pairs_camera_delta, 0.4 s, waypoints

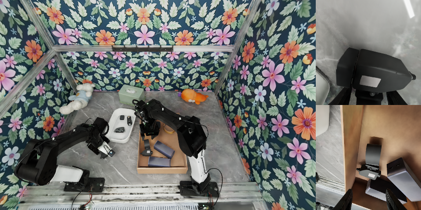R -60 192 840, -16 79 60, 95 -4 31, 51. L -339 269 891, -2 60 80, -56 65 -51, 54. Camera 882, 1 -64 -77

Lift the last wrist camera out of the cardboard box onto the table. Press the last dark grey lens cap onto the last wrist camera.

R: position x=-1 y=+7 z=+8 rotation rx=+1.2 ry=-0.3 rz=+0.3 grip=+1 | L: position x=+6 y=-91 z=-99 rotation rx=+3.2 ry=-8.8 rz=-22.8 grip=+1
